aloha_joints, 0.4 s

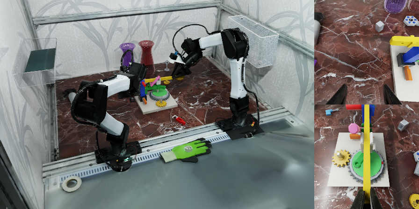R joints 14 106 78 -46 -48 -71, 347 -90 130, -1 76 -65, 100 3 1, 10. L joints -42 54 36 -33 -35 -32, 251 207 147, 76 8 -64, 7 -100 -5, 51. Camera -805 397 861, 76 -26 -60, -32 -95 0
[-0.727, 0.947, 0.629, -0.570, -0.613, -0.555, 0.54, 0.250, 1.857, 1.364, -0.803, -0.832, -1.237, 0.10]

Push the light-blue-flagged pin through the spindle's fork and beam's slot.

[-0.616, 0.882, 0.616, -0.827, -0.445, -0.665, 0.55, 0.250, 1.857, 1.364, -0.803, -0.832, -1.237, 0.00]
